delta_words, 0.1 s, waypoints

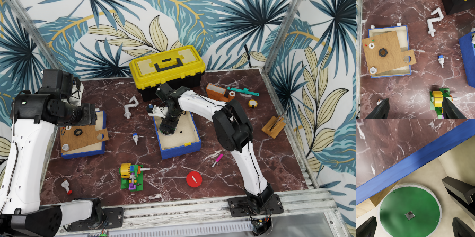R -57 835 513, -25 97 9, 29 -1 96, 94. L -322 580 387, -4 88 47, 100 1 8, 68. Camera 882, -1 84 55, 100 1 0

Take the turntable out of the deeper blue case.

R left 2 down 12 near 4 tipnear 1 open 1 L left 1 up 1 tipaway 0 close 1
